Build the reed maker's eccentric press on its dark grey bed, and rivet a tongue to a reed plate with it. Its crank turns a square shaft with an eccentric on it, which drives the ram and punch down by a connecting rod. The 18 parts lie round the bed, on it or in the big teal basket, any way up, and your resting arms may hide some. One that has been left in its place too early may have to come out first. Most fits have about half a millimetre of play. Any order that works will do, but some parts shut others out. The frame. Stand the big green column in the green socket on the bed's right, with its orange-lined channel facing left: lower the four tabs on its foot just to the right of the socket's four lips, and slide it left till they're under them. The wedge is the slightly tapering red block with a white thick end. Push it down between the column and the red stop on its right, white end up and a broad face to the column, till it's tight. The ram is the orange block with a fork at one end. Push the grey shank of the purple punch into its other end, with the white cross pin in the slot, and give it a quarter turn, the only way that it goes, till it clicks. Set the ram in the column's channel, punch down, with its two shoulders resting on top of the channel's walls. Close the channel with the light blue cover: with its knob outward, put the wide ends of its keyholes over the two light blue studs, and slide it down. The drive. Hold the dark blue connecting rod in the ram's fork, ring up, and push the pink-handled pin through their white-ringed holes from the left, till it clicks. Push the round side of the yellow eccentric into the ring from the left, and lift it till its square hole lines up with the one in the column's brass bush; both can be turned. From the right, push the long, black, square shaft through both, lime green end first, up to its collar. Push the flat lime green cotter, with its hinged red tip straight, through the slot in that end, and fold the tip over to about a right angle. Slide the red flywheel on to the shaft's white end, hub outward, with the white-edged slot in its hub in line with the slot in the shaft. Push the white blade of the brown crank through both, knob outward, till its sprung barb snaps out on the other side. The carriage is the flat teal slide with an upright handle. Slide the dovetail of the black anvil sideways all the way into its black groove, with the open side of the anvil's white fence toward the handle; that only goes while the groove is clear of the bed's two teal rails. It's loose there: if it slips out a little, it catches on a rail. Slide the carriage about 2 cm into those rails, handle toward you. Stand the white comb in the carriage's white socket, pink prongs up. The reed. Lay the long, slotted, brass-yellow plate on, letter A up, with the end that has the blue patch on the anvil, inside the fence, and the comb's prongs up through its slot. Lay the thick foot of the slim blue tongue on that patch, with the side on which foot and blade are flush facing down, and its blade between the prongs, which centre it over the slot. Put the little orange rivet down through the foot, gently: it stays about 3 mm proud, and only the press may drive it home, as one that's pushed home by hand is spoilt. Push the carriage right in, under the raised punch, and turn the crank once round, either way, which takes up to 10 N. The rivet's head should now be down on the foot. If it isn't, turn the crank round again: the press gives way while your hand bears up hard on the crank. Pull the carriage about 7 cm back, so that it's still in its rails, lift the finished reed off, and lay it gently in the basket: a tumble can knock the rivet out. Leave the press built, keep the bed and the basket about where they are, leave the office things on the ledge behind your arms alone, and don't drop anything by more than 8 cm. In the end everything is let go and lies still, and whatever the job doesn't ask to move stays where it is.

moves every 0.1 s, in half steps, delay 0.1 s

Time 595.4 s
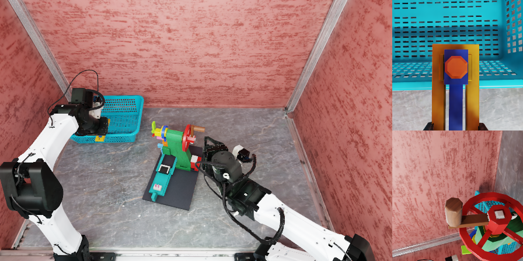C551 R509649360471523593495597475036 L404677399498588547600501502032

L485504553498498497500
L487508557496498498500
L485508575
L487510549
L488520544
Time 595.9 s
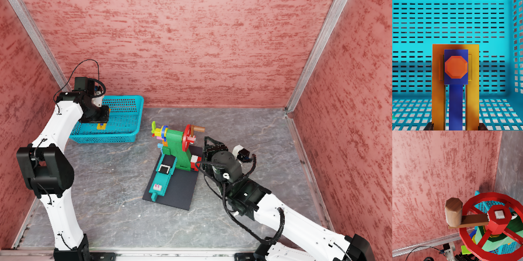C551 R509649360471523593495597475036 L402678414497588548600501504032

L490522547
L490522562499500498500
L491540563499500498500
L492554553498500497500
L493546540
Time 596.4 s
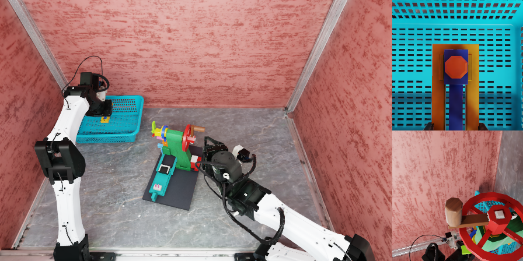C551 R509649360471523593495597475036 L401685427497588548600501505032

L496554534
L497560528
L498548523
L498554523
L500558519
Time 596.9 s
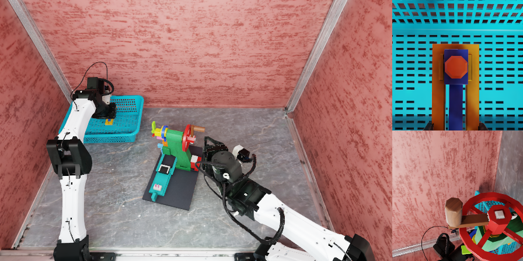C551 R509649360471523593495597475036 L400695432497589546600501505032

L501560516
L502548513
L501538516506500498500
L501534512
L501526509
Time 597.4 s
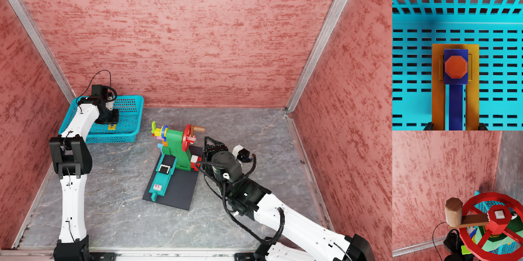C551 R509649360471523593495597475036 L400706433497589546600501505032

L503520508
L503518505
L503514505
L504522502
L503522501
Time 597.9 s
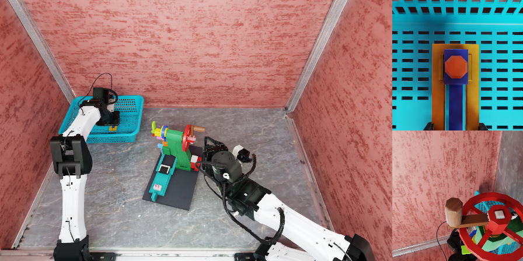C551 R509649360471523593495597475036 L400710433497589546600501505032

L504514502
L504508502
L503506501
L504506499
L504502499
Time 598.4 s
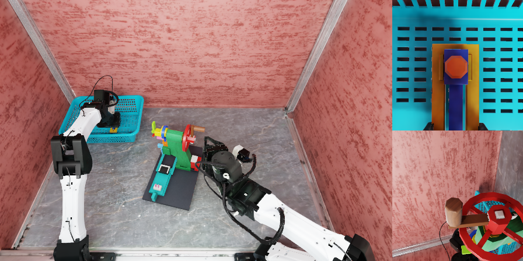C551 R509649360471523593495597475036 L400711433497588547600501505032

hold
hold
hold
L501492502
L501490502
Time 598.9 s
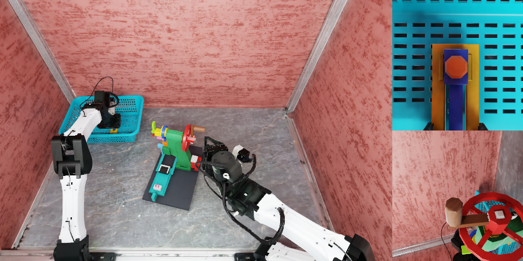C551 R509649360471523593495597475036 L400713433497588547600501505032

L501490502
L500492500
L500492500
L500492500
L498496501
L497500502501500502500
L497506502
L497512502
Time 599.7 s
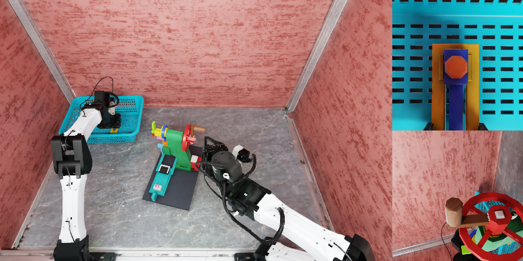C551 R509649360471523593495597475036 L400713433498588547600500505032

L497512499
L497514499
L497512502
L498510504
L496508505
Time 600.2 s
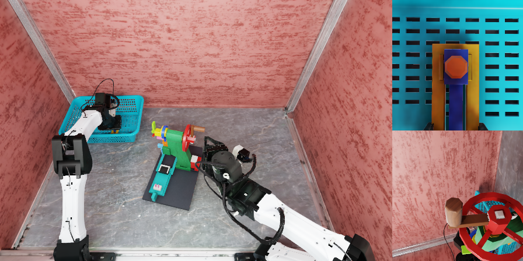C551 R509649360471523593495597475036 L400715433498588547600500505032

L497510502
L497512499
L497510499
L496506501
L497504502
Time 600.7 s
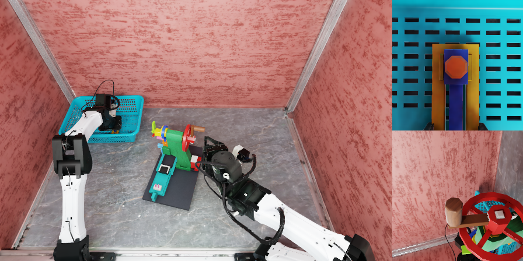C551 R509649360471523593495597475036 L400716433498588547600500505032

L497504499
L497504499
L497504499
L497504499
L497504499
L497504499
L499504498
L500504500
L500504500
L500504500
L499506498498500501490
L499506498
L499506498498500501514
L500506500
L500506500
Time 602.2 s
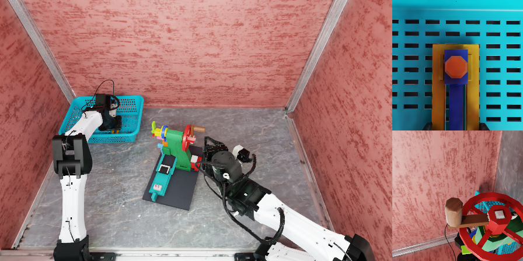C551 R509649360471523593495597475036 L400716433498588548600500505044

L499506498498500501490
L499506498498500501490
L499506498498500501494
L499506498
L502506499
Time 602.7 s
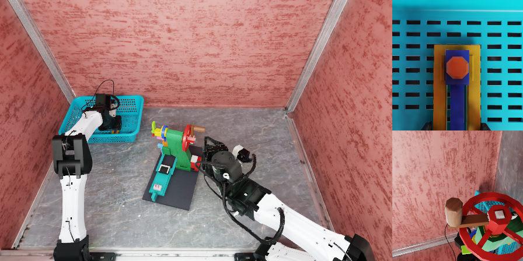C551 R509649360471523593495597475036 L400716433497588548600501505035

L502506499
L502506499497500499509
L502506499497500499509
L502504499497500499506
L502504496
L501504494
L502504496
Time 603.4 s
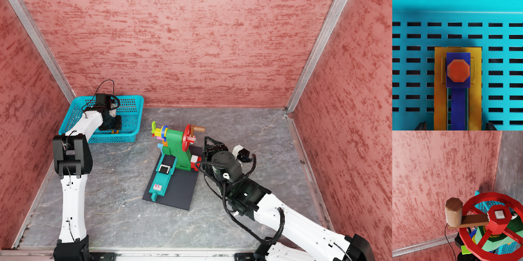C551 R509649360471523593495597475036 L400716434497588547600501505044

L501498494497500499507
L503494493497500499507
L501482494
L501470494
L502446496
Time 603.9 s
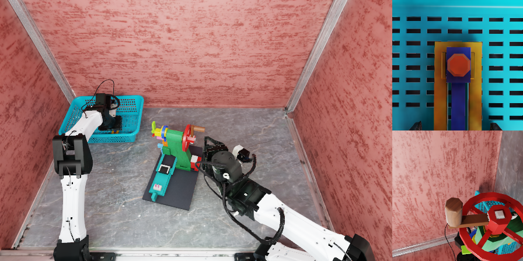C551 R509649360471523593495597475036 L400716433497589545600501505050

L502426496
L501402494
L501388487
L501376476
L498368465
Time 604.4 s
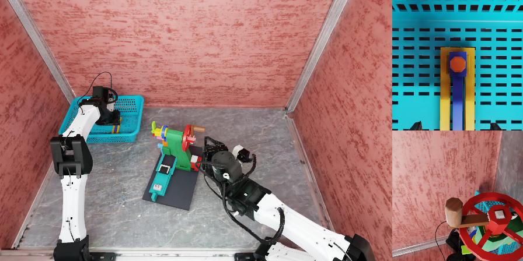C551 R509649360471523593495597475036 L400705432497589545600501505050

L496364447
L495352434507500500500
L494354422510500501500
L493370413512500499500
L494406432509498499500
